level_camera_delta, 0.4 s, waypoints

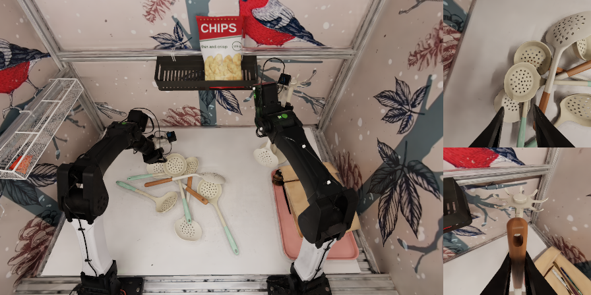R 200 513 608, 45 39 80, 88 -2 -48, 19. L -247 746 570, 37 89 25, 35 12 -93, 41. Camera 874, 0 77 64, 100 0 0

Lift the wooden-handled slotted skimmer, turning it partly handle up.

R500500500500499501481 L457512455488514516499
